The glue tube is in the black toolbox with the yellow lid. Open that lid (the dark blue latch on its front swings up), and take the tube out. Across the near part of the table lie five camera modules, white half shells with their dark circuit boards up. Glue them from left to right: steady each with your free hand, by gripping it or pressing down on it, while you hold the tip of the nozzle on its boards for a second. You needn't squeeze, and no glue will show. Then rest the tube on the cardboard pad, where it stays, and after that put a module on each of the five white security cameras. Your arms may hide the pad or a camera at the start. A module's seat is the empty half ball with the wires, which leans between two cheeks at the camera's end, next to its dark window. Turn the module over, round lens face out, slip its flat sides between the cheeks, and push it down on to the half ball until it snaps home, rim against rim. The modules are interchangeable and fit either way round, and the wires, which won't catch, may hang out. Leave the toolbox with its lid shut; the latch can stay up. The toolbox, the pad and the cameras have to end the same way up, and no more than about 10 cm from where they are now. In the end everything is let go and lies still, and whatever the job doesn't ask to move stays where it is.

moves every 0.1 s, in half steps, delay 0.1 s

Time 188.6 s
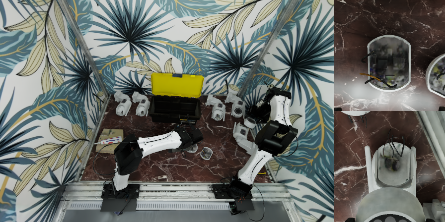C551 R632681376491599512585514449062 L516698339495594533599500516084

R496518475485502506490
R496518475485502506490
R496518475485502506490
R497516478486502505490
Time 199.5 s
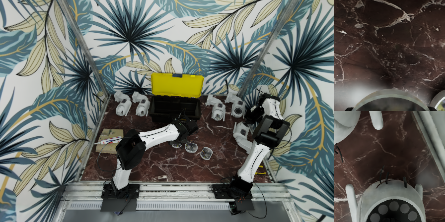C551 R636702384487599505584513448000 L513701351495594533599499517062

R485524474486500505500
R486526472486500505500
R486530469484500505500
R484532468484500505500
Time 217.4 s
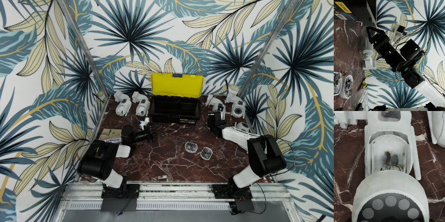C551 R585697386534563569593491464062 L492675355594501533500400502079

hold
R502512514504500501490
R505522526507500500490
R510536533507500500490
R510540533507500500490
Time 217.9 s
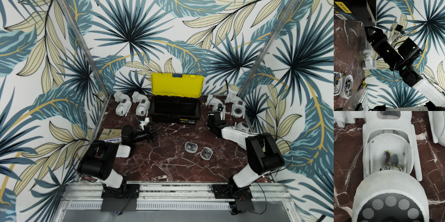C551 R586700387535564569592490462062 L492675355594501533500400502079

R509536532506498499490
R507534530
R507520530
R506504535503496502490
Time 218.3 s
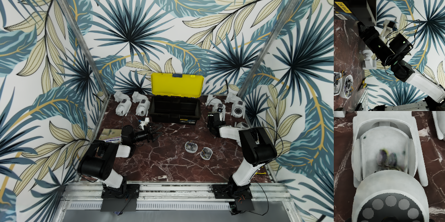C551 R589707391537563568591489460062 L492675355594501533500400502079

R503488540505494504490
R499480542505494504490
R498484533502492501490
R498492526499492502490
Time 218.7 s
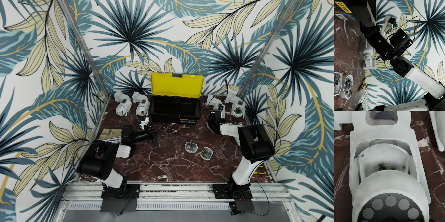C551 R591705397538562569591490459062 L492675355594501533500400502079

R496500515497492500490
R498502513496492502490
R496504512496492502490
R495500516496494502490
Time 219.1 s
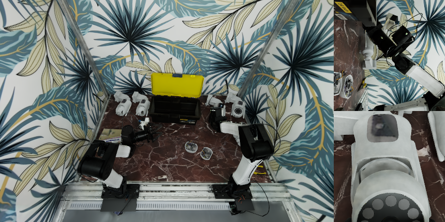C551 R592703399538561570591491459062 L492675355594501533500400502079

R493502512497494500490
R493502512497494500490
R497504510497494500490
R499504514499494502490
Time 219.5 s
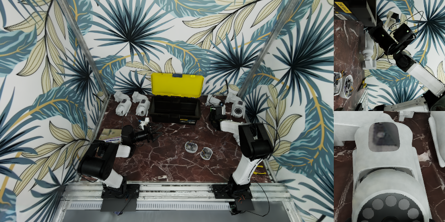C551 R593702402538561570591491459062 L492675355594501533500400502079

R499502512499494502490
R496504509499494502490
R491504506499492502490
R492506504499494502490
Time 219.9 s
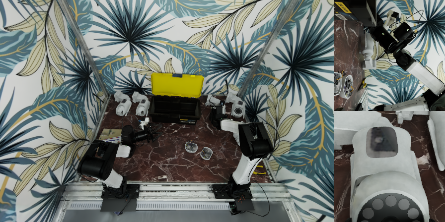C551 R594702403538561570591491459062 L492675355594501533500400502079

R492506504499494502490
R492506504499494502490
R492504504499494502490
R493502502
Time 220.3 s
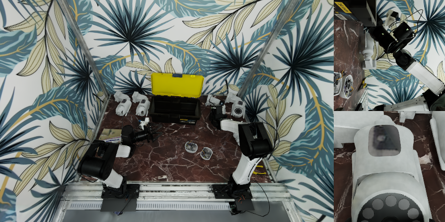C551 R593703403537562570591491460062 L492675355594501533500400502079

R496500502
hold
hold
hold
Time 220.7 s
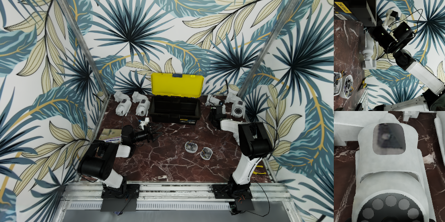C551 R592703403535562570592491462062 L492675355594501533500400502079

R502498501500500500514
R502498501500500500511
R502498501500500500508
hold
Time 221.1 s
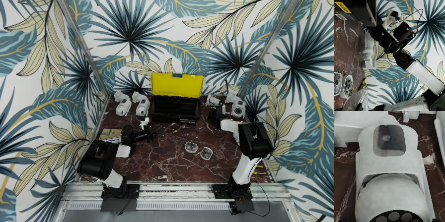C551 R593703403535562570592491462073 L492675355594501533500400502079

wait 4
R502506494
R502508491496502499500
R492484487497500500500
R483462482502496501500
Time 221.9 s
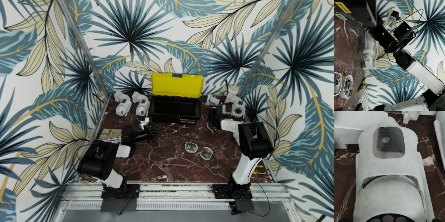C551 R593703404535562570592491462073 L492675355594501533500400502079

R484462478500496503500
R490462477502496501500
R490482473496496502500
R491502468492496501500
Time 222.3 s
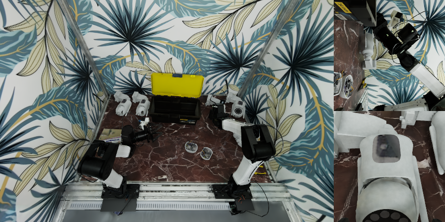C551 R593698402535561571592492462073 L492675355594501533500400502079

R492508471492496501500
R492506474494496501500
R493504480
R494502481
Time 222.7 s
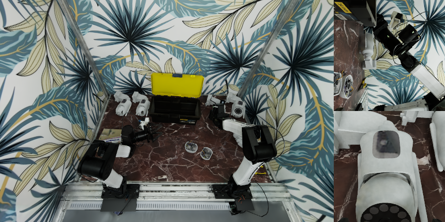C551 R592698401534563570593492463073 L492675355594501533500400502079

R493502482
R494502481
R495500486
R496500492
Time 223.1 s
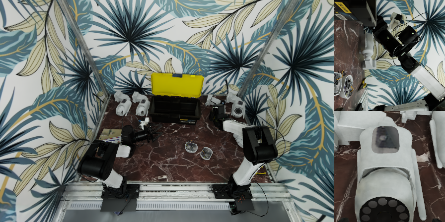C551 R592698399533563570593492464073 L492675355594501533500400502079

R495500496
R497502498
hold
hold
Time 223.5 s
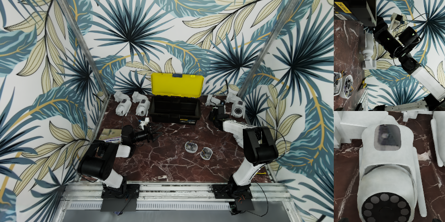C551 R591698399533563570593492464073 L492675355594501533500400502079

hold
hold
R501500498498500499460
R500502500498500499460
R504500511500500500460
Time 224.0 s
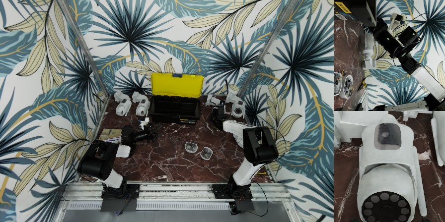C551 R591698399533564570593491465044 L492675355594501533500400502079

R509496524500500500466
R510494533503500500476
R510494540
R514508535
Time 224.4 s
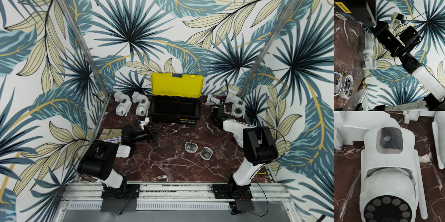C551 R591697400532563570593491465000 L492675355594501533500400502079

R513518530
R512524524
R509522524500502500500
R511530518497502500500
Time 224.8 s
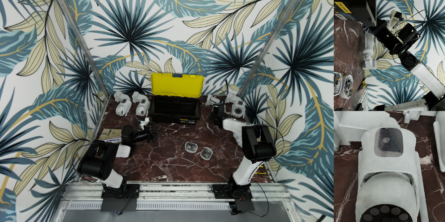C551 R592699402532564569593490466000 L492675355594501533500400502079

R512536511493502500500
R512528511
R511530506493502502500
R512538501490502500500
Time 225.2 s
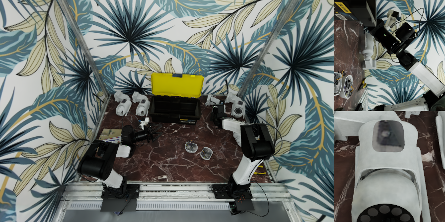C551 R593702402533566568593489465000 L492675355594501533500400502079

R513544500487502500500
R512546497487502500500
R514552495484502501500
R514558491483502500500
R514562488480502500500
R515568484479502502500
R516570482477502500500
R514570481477502500500
R511568478477502500500
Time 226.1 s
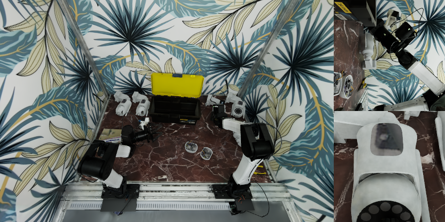C551 R594702403533565568593490465000 L492675355594501533500400502079

R511568478476502499500
R511568478476502499500
R511568478476502499500
R511564476477502500500
R510558477480500500500
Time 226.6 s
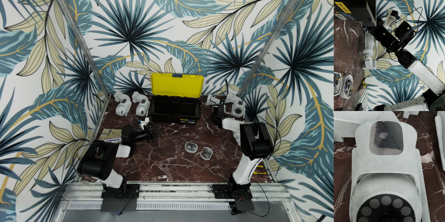C551 R594703403533566568593489465000 L492675355594501533500400502079

R510558480480500500500
R504524491492500501534
R499488504504500501534
R492474504508500503523
R473460510512494507500
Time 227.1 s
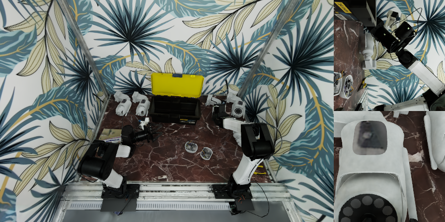C551 R597702402537566565591486461033 L492675355594501533500400502079

R464440501512490507500
R453420492512486507500
R450412477510478503500
R455414464509472502500
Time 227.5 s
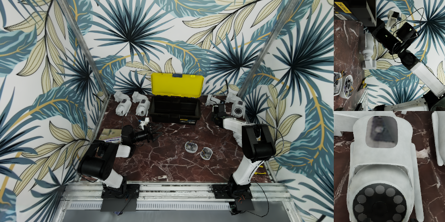C551 R593700400533568566593488466033 L492675355594501533500400502079

R458436449501466498500
R457452440497462498500
R451460441495458496500
R450462440495454496500
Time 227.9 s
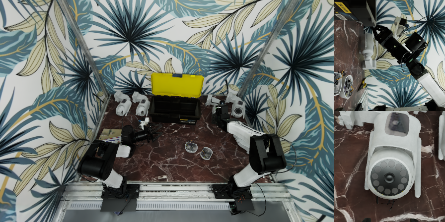C551 R588694390523571567597487481033 L492675355594501533500400502079

R449462442494452495500
R447464441494452495500
R444468441492450497500
R444472438492448497500
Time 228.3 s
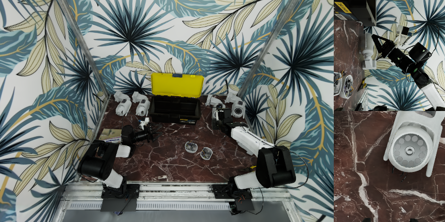C551 R582692380510576564599485503033 L492675355594501533500400502079

R445476439491448496500
R443478440490446497500
R441482441490446497500
R440484440491446498500
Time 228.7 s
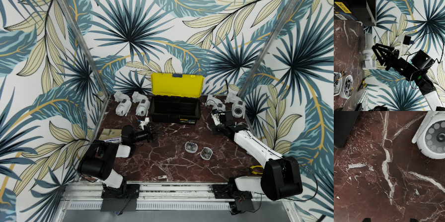C551 R576691369497582557595484528033 L492675355594501533500400502079

R439488442490446497500
R440492443488446499500
R442496447488446499500
R442492451490446500500
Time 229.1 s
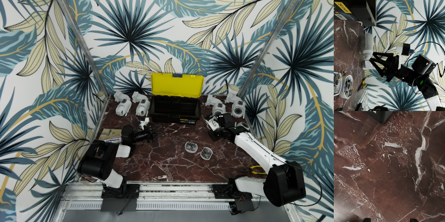C551 R568693359485588545584487552033 L492675355594501533500400502079

R438486456492446501500
R436482459493446502500
R435482467495446504500
R437484471495446504500
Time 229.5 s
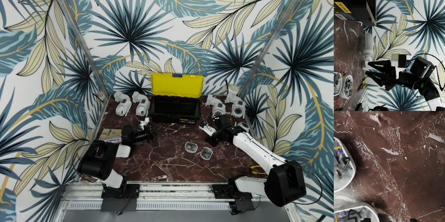C551 R561696350477593530569493572033 L492675355594501533500400502079

R452484484499460504500
R454484488499464504500
R454482491502468504500
R453484492501468506500
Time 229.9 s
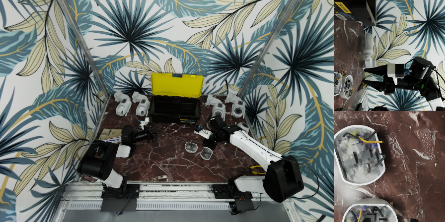C551 R556698345474595518553498585033 L492675355594501533500400502079

R461482496505474506500
R466480502505478506500
R466480505505480506500
R464482505504482508500
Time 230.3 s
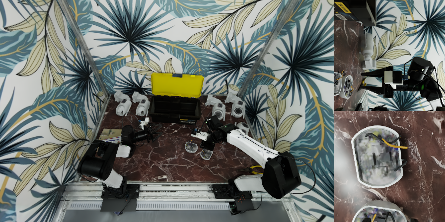C551 R552699342473596512543501590033 L492675355594501533500400502079

R464482505504482508500
R464480505504482508500
R465480506505482506500
R468478509507486508500
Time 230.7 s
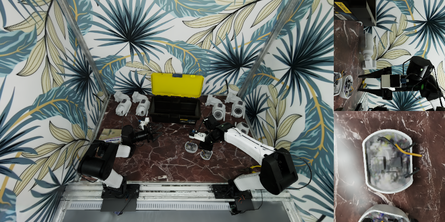C551 R550700341473596507537504593033 L492675355594501533500400502079

R474478511508490509500
R479476512508494509500
R480476513508494509500
R480476513508496509500
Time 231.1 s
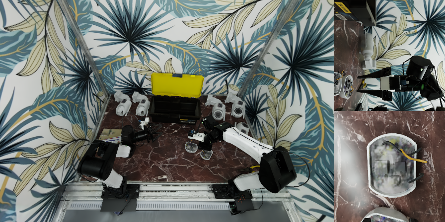C551 R549700341473596505534504594033 L492675355594501533500400502079

R480476513508496509500
R482478511510496507500
R487484508506496505500
R492488507506498505500
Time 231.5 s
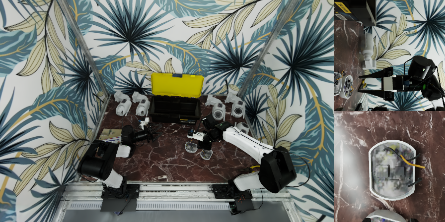C551 R547699342471595506533504594033 L492675355594501533500400502079

R497490508505500504500
R498492506
R499496504
R500498503
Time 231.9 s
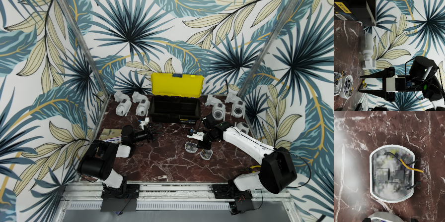C551 R546698342469595507532503595033 L492675355594501533500400502079

hold
hold
hold
hold
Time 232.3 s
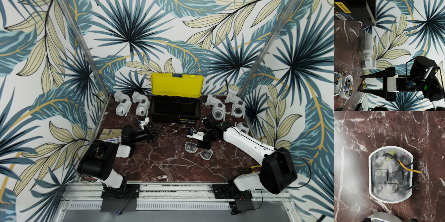C551 R546697342469595508532503595033 L492675355594501533500400502079

R484518511503502500540
R468534523506504502540
R456552525503504502533
R457568520498506499513
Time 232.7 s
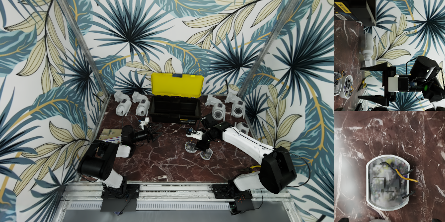C551 R543698344467594511531500595075 L492675355594501533500400502079

R474560511496506495507
R482556507498506496500
R491552506498506496500
R493556502496506495500
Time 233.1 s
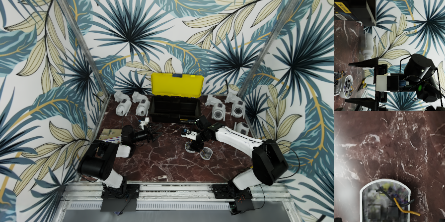C551 R537704347465593511532500595085 L492675355594501533500400502079

R498550499495504494500
R502544494496504492500
R506542492496502492500
R507546488494502491500
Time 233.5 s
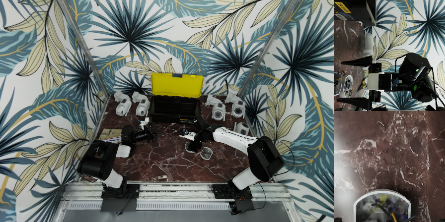C551 R535708348465593512532500595085 L492675355594501533500400502079

R508550486492502491500
R508548486492502491500
R508548486492502491500
R509542484493502492500
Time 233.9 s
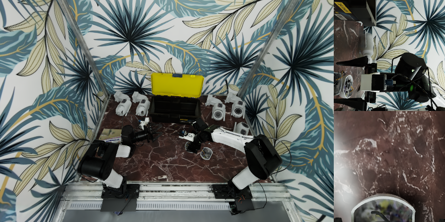C551 R535711348466593511532501595085 L492675355594501533500400502079

R511536486493502492500
R511532486493504492500
R510528487493504492500
R510528487493504492500
